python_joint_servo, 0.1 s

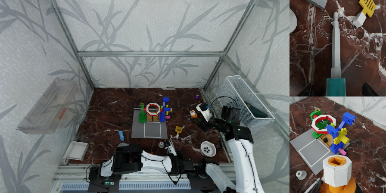R joints -12 51 60 -57 -43 -38, 240 -237 275, 62 57 -55, 68 -74 0, 37. L joints -90 119 80 -29 -35 -105, 96 -147 44, 57 -29 -77, 22 -85 49, 62. Camera -111 61 894, 64 -1 -77, -1 -100 0
right.servo_j([-0.208, 0.897, 1.047, -0.987, -0.743, -0.666])
right.gripper.move(0.037)
left.servo_j([-1.564, 2.082, 1.400, -0.511, -0.613, -1.840])
left.gripper.move(0.062)

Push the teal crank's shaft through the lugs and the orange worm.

right.gripper.move(0.000)
left.servo_j([-1.563, 2.081, 1.388, -0.495, -0.592, -1.835])
left.gripper.move(0.063)
